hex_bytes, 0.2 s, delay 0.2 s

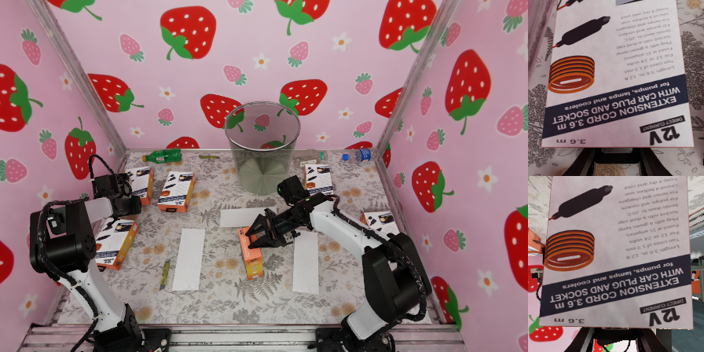R -35 708 347, -84 51 -21, 24 0 -97, 38. L -492 855 558, -9 82 57, 99 0 15, 38. Camera 885, 0 77 63, 100 0 0

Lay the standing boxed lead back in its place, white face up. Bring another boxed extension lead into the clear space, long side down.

87C82061B7F99FF5FFBAA8738186D886D8A88E2BA5
